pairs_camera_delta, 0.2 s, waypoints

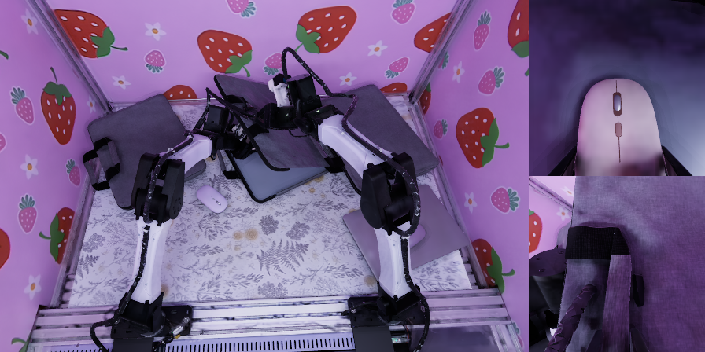R -13 -168 925, -72 -9 69, 69 -2 72, 20. L -46 -112 1081, 62 -2 79, 57 71 -42, 59. Camera 910, -2 -49 -87

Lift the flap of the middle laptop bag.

R: position x=+0 y=+1 z=+2 rotation rx=+0.0 ry=+0.4 rz=-0.4 grip=-20 | L: position x=+12 y=+0 z=+12 rotation rx=-0.3 ry=-0.1 rz=-0.3 grip=-5
